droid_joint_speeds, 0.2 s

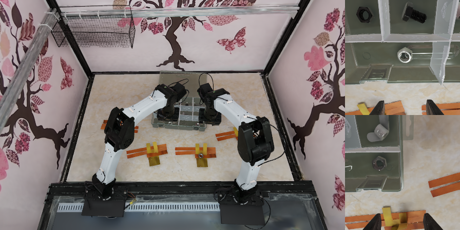R joints 24 105 83 -64 2 28, 328 -167 111, 8 0 -100, -9 -100 -1, 45. L joints -40 125 111 -72 -2 -35, 344 28 98, 7 0 -100, -7 -100 -1, 44. Camera -180 -25 995, 53 3 -85, 3 -100 -2

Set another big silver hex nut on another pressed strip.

[0.01, 0.01, 0.00, 0.00, 0.01, 0.03, 0.48, 0.00, 0.00, 0.00, 0.02, 0.01, 0.00, 0.50]
